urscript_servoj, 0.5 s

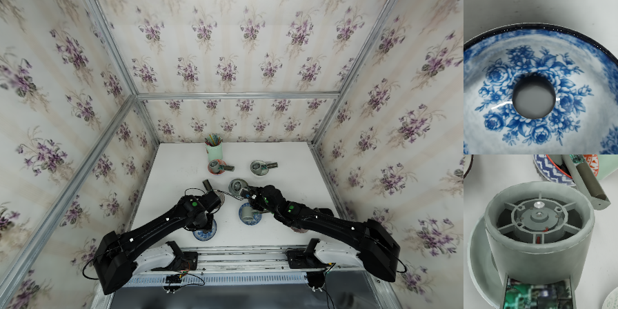R joints 48 71 36 1 11 -34, 261 -45 157, 68 50 -54, 73 -40 56, 36. L joints -47 66 47 -67 -1 -42, 125 177 104, 7 -2 -100, -8 -100 1, 48. Camera -122 58 896, 65 -2 -76, -2 -100 1
servoj([0.8363, 1.2440, 0.6340, 0.0203, 0.1856, -0.5893]) # right
rq_move(154) # right
servoj([-0.8212, 1.1572, 0.8214, -1.1775, -0.0245, -0.7348]) # left
rq_move(120) # left

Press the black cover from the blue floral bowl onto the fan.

servoj([0.7529, 1.2386, 0.5242, 0.3147, -0.0736, -0.4063]) # right
rq_move(255) # right
servoj([-0.8239, 1.1617, 0.8113, -1.1701, -0.0443, -0.7541]) # left
rq_move(121) # left
